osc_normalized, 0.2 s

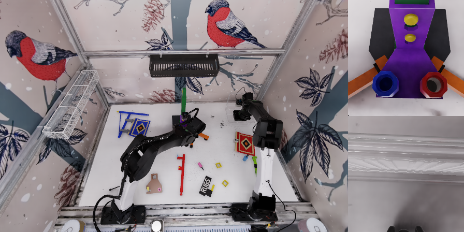R 563 -382 17, 34 0 -94, -1 -100 -1, 15. L 410 1 110, 71 6 -70, 7 -100 -1, 89. Camera -126 65 876, 65 -1 -76, -2 -100 -1

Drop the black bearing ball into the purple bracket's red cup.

[-0.001, -0.001, 0.003, -0.006, 0.001, -0.007, 1.00, 0.000, 0.000, 0.000, 0.000, 0.000, 0.000, -1.00]
